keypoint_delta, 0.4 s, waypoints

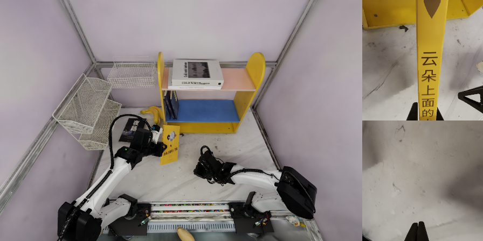R 83 838 307, -50 81 31, 80 57 -17, 0. L -90 700 387, 54 67 51, 84 -39 -37, 9. Camera 893, 0 78 63, 100 0 0

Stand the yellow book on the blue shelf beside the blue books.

R505508496504505491504504491 L555466501447428593458416581
